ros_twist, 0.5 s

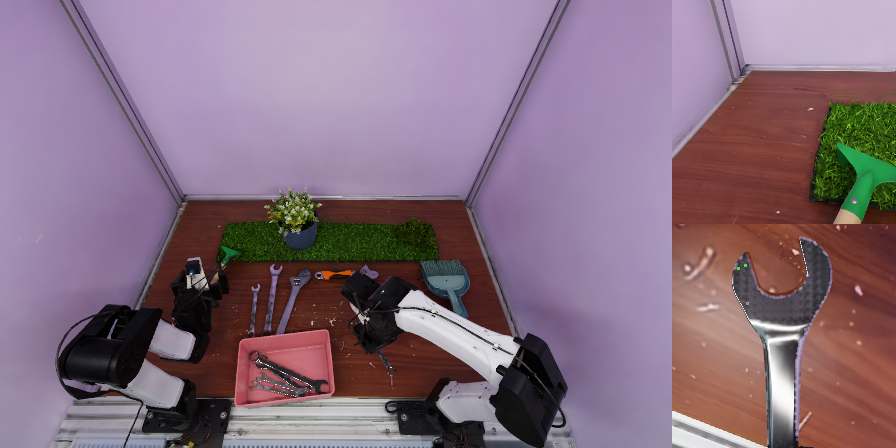R 144 -151 111, 1 1 -100, 48 -88 -1, 11. L 344 335 115, 95 28 -14, 27 -96 -12, 93. Camera -132 -65 886, 65 1 -76, 1 -100 -1

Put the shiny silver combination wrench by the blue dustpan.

right_twist: {linear: {x: 0.037, y: -0.115, z: -0.043}, angular: {x: 0.00, y: 0.01, z: -0.27}}
right_gripper: {position: 0.000}
left_twist: {linear: {x: 0.000, y: 0.000, z: 0.000}, angular: {x: 0.00, y: 0.00, z: 0.00}}
left_gripper: {position: 0.093}
